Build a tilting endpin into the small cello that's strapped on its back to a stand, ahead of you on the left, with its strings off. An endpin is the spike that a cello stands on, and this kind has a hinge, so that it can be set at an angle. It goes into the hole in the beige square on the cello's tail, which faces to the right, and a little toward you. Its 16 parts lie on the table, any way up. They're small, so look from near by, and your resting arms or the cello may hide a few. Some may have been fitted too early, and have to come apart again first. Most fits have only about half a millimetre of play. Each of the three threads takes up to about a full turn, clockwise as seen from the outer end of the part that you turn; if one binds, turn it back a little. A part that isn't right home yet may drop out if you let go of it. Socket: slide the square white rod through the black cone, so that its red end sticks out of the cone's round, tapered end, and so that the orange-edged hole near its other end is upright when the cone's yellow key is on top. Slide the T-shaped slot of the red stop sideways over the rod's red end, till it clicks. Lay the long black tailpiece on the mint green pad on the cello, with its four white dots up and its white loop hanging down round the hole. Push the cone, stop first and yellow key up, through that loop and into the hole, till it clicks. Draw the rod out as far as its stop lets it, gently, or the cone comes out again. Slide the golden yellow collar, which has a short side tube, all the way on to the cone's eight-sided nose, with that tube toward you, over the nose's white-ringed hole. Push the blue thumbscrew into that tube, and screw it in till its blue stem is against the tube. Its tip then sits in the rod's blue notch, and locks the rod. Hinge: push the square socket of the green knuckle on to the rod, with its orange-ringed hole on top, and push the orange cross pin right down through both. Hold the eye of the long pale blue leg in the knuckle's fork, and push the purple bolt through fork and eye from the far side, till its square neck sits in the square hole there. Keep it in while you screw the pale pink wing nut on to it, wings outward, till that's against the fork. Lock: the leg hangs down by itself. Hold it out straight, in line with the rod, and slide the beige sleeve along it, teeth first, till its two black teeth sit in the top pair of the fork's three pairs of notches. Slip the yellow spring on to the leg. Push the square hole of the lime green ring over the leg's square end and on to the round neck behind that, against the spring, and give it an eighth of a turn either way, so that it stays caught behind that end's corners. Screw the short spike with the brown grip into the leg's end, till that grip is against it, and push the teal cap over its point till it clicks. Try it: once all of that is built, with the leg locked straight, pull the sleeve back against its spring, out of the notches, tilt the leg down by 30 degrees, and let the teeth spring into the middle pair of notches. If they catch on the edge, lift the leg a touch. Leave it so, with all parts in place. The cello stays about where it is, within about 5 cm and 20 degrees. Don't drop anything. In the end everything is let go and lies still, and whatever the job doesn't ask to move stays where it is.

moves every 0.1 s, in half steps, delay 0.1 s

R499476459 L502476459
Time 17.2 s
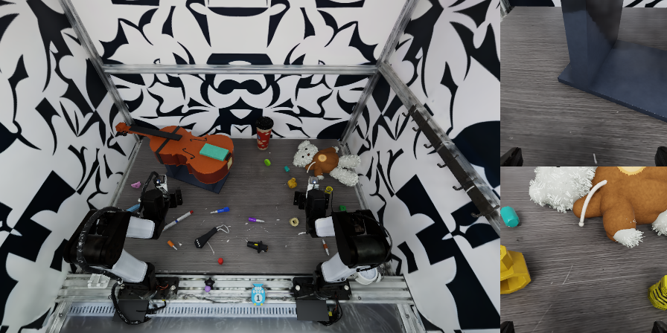C553 R570717376517548586599489487089 L413714376488541590599505511089

R497452419 L501450418
R496424394499498501500 L508414399497502497500
R492414393493498502500 L516400407491504495500
R488424403475498504500 L526414418473506491500
R483438409456496506500 L531430423454508488500
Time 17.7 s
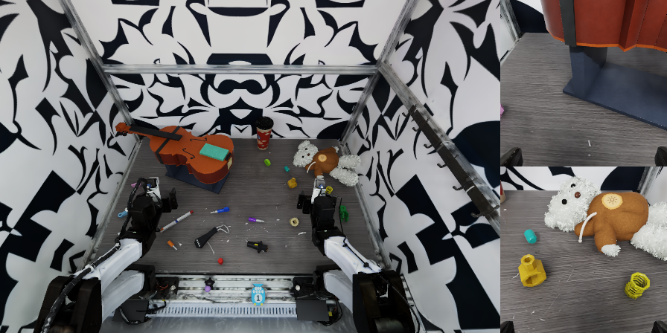C553 R569698362514540591599492488089 L416694363492533594600502508089

R480430417448494507500 L528432421447508487500
R477428415447494508500 L525434409443508486500
R476434411444492509500 L523436400443508486500
R473432408444492509500 L526428394444508484500
R474424412447492508500 L524420393447508484500
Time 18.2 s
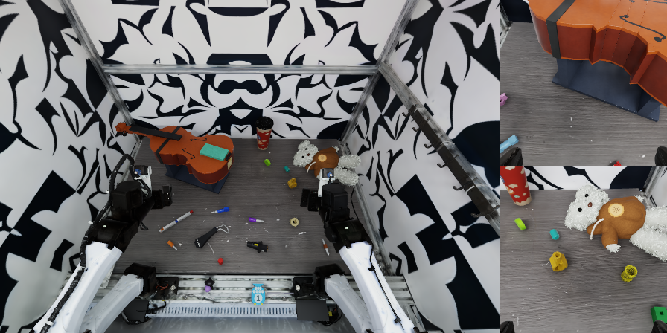C553 R564673351507554584600496495089 L421670351500552586600495502089

R473420414448494507500 L521420393445508483500
R477420409449494505500 L520426394441506482500
R480418406449496503500 L523424391438506482500
R495458422459500501500 L517460413453506487500
R505498440469502499500 L508500434464504492500
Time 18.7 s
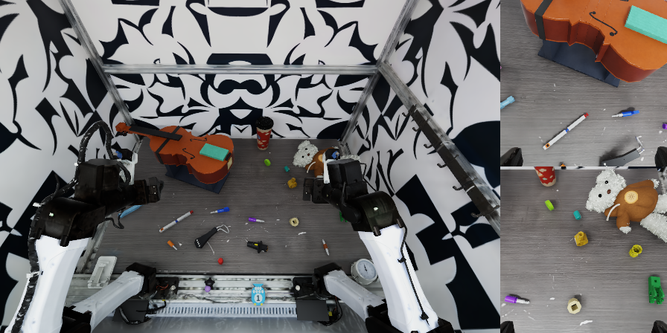C553 R557648341497571570600501503089 L426645337511569571599485499089

R512532457474504496500 L500532452473500497500
R510524468483504498500 L500522467483500498500
R505514480490502499500 L500508482491500498500
R504508487 L501502487
R501504493 L501498493
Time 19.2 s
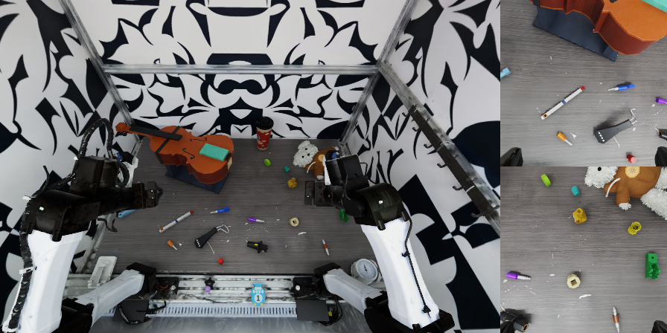C553 R557650335499579561600500501089 L427648330513579560599483501089

R501500496 L501494496
R499498499 L500492500
L499492501
L499494501
hold
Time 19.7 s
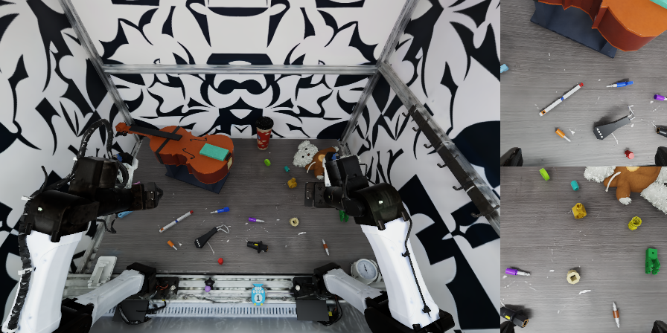C553 R557651334499581559600500501089 L427648329514579560598482500089

hold
hold
hold
hold
R501496501
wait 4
R481506512498486496460
R460512523494472492460
R442518531491458489464
R432522536490452491484
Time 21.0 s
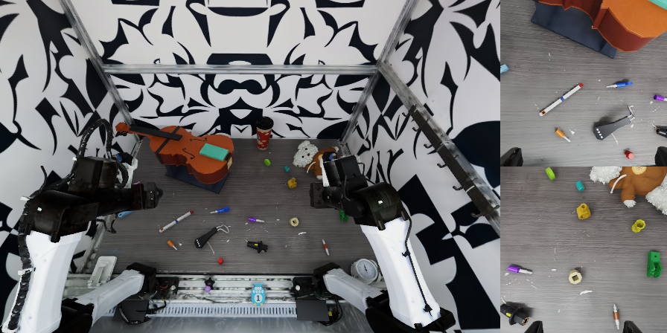C553 R555651335497581559600498508047 L427648330514579560598482501089

R428526538490448491492
R425524532491446492500
R424520528493444493500
R422518524494442495500
R420522523494442495500
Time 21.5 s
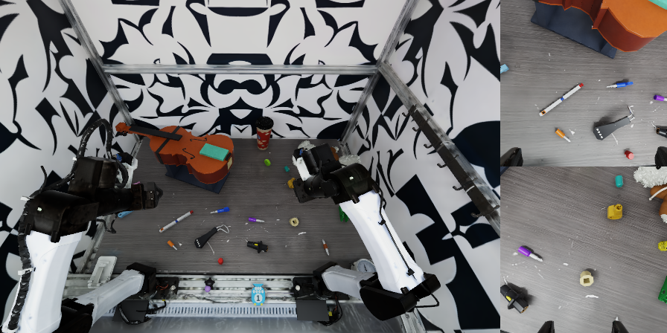C553 R543657342488587548593493537036 L427648330514579560598482501089

R417526520494442495500
R417528517496440496500
R417528514494442497500
R417530511496442499500
R415532507494440500500
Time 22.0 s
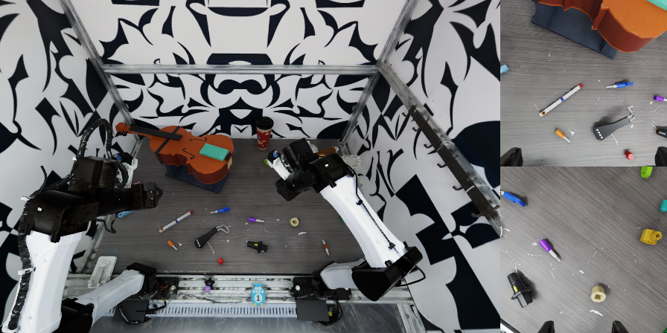C553 R529663345478590537575492565036 L427648330514579560598482501089

R415534504494440500500
R415536502494440500500
R413536497494440503500
R415538493494440503500
R416540489494440503500
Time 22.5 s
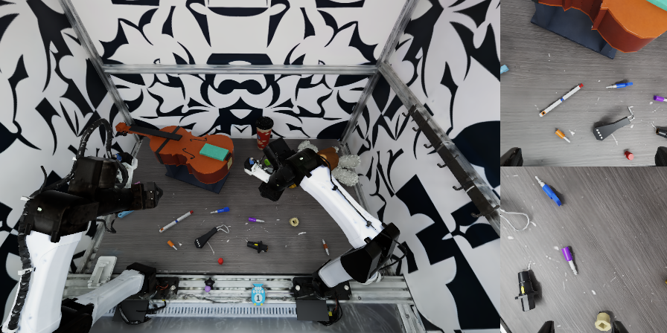C553 R514671346469592524549494587036 L427648330514579560598482501089

R414540487495440506500
R416544483495440506500
R417544482493440507500
R417546476493440507500
R418548472493440510500
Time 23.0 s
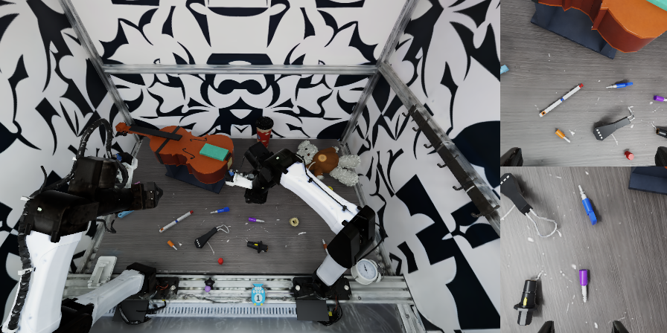C553 R500680345464593510517497598036 L427648330514579560598482501089

R419552467493440510500
R420554463492440512500
R421558459492440512500
R424558456491442513500
R444540466492456512500
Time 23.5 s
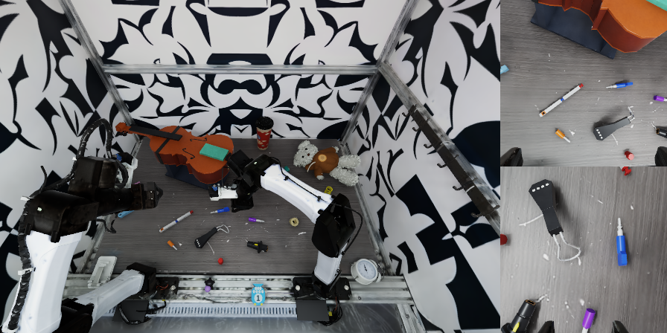C553 R486690340461592494484499599036 L427648330514579560598482501089

R449540464492460512500
R453538463492462512500
R453542460491462510500
R466536466490470508500
R474534472489478506500
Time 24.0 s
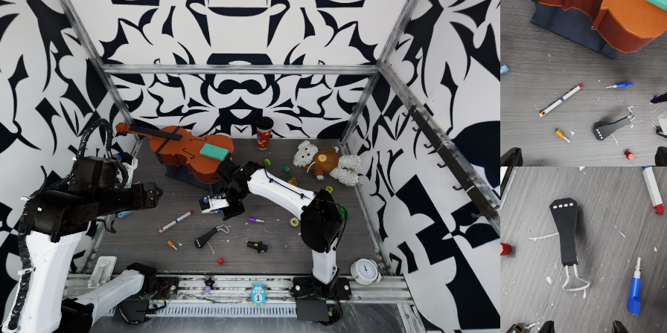C553 R477698335459590485462499593036 L427648330514579560598482501089

R480530474489484506500
R480534471490484505500
R484538470489486503500
R490542469487488499500
R494542471486490498500
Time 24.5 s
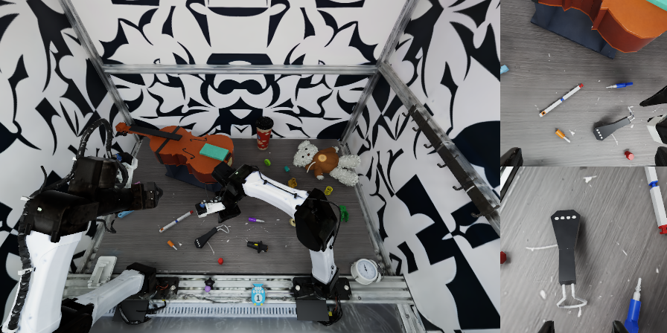C553 R473700334457588483456496590036 L427648330514579560598482501089

R494542471486490498500
R496540469487490499500
R497540468487490499500
R500534470486490498500
R502528474486492498500
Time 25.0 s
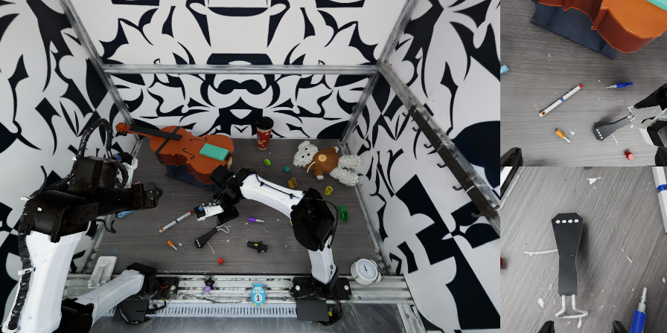C553 R471704333457588481454496588036 L427648330514579560598482501089

R503526476487492496500
R503522476489494498500
R503520476489494498500
R503520476489494498500
R506520478489494498500
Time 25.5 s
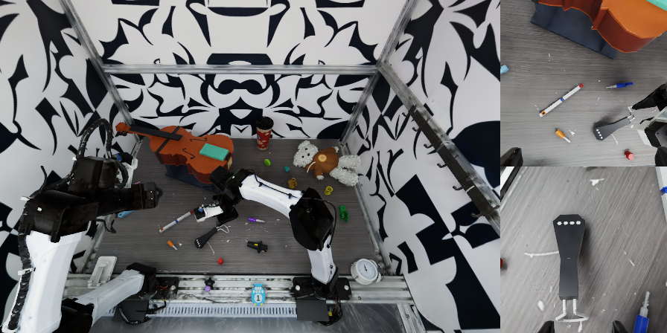C553 R471705332457588480452497588036 L427648330514579560598482501089

R506518484490496496500
R505510488494498497500
R505502494
R503498497
R503496500
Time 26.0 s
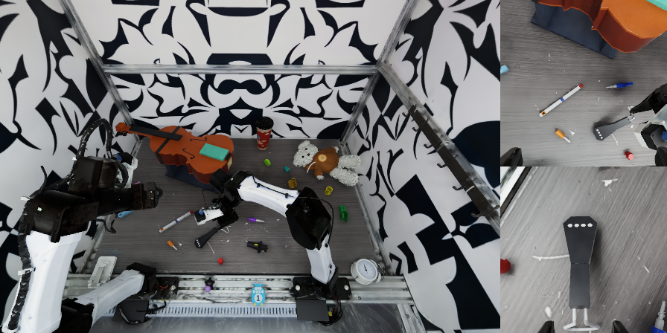C553 R471708330458587475450501587036 L427648330514579560598482501089

R500496500
R501496501
R501496501
R500496500
R500496500
R500496500
R500496500
R500496500
R500496500
R501496501
R500496503
R501496501
R500496503
R497512497
R493526493
R490528493500498500500
R486528498
R483526504
R485532502
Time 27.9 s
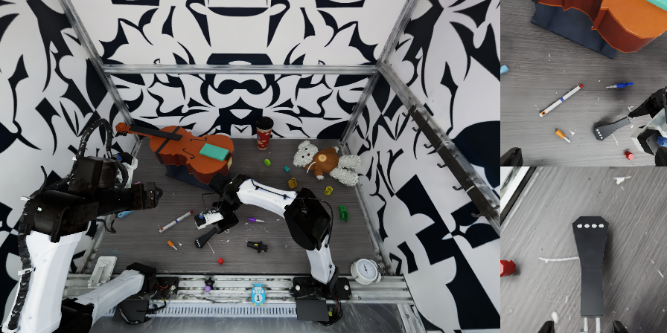C553 R471710328459587474449502586036 L427648330514579560598482501089

R487534502
R487536502
R487538502
R487542502
R489544501
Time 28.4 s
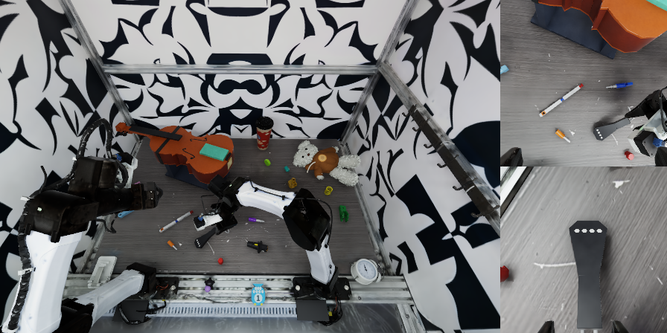C553 R470712327458587475448500586036 L427648330514579560598482501089

R492540503
R494534503
R496528504
R496528504
R496528504
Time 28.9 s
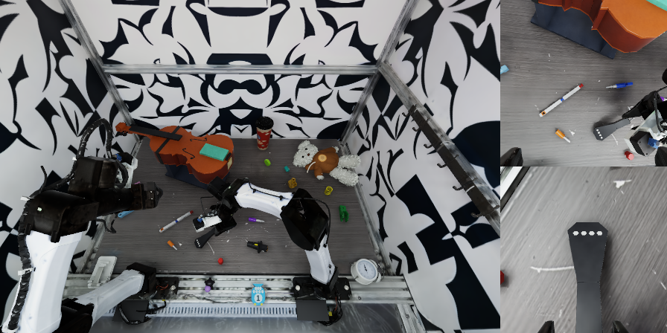C553 R469714327457587475448500586036 L427648330514579560598482501089

R497528503
R497524503498502496465
R499514501500500497465
R500506503501500499483
R500506503501500499483
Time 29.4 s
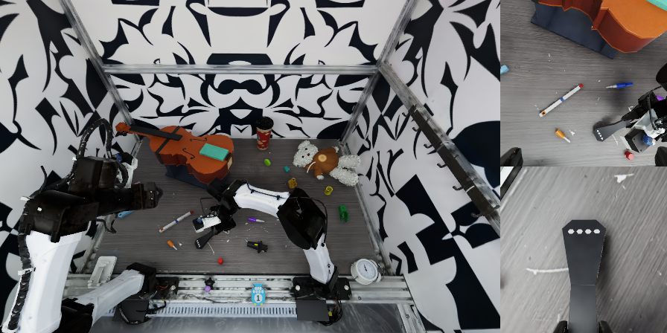C553 R468717327458587474449501586018 L427648330514579560598482501089

R500506503501500499483
R500506503
R500504503
R500504503
R500504503
R500504503
R500504503
R500504503
R500504503
R502474504
R503444506500502500490
R503442506
R503418511500506506490
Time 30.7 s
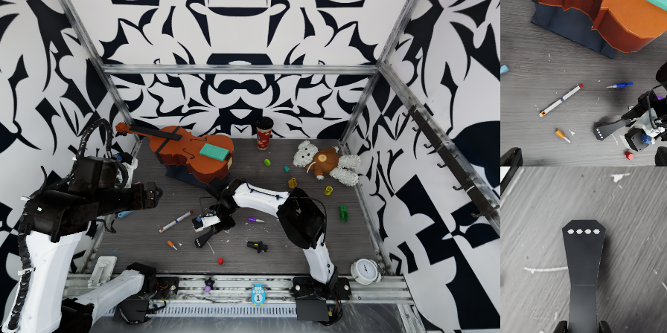C553 R468716328459588475449501586018 L427648330514579560598482501089

R507402519498512509490
R508386526498516511490
R512370535499520516490
R519364539500524518490
R522360536498524520490
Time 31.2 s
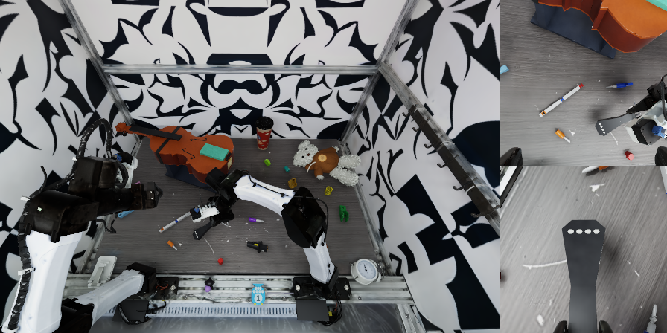C553 R468706333457587477455501590018 L427648330514579560598482501089

R524356533498526523490
R526358531497526524490
R527360527497526524490
R528360528497526527490
R530360530497526530490
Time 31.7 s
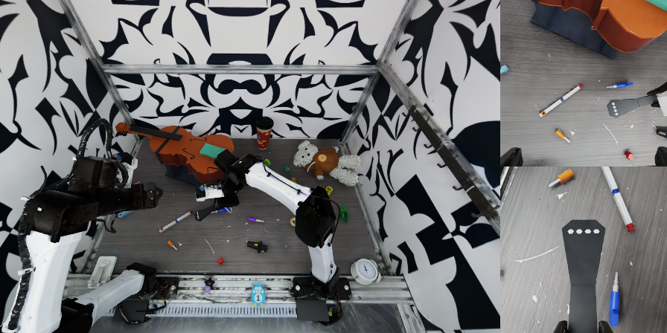C553 R472690343449585486472499596018 L427648330514579560598482501089

R530362530497526530490
R527364535499528531490 L520498523503510503500
R523368537500528533490 L539496546504518504500
R523376534500526533490 L551494560506524505500
R519384541502526534490 L560494573506528505500
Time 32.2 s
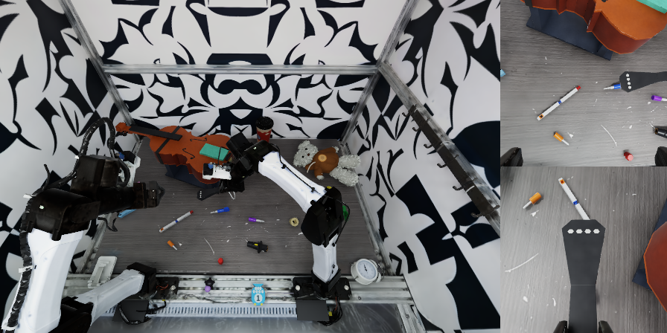C553 R476677353440580496491498600018 L429647332516578560598483496089

R515386552503526535490 L563494576506528505500
R511390553506526535490 L563490568509528505500
R505398566508526536490 L567490566510530504500
R501412574506526538490 L566486565511532502500
R497420584509526538490 L566486565511530502500
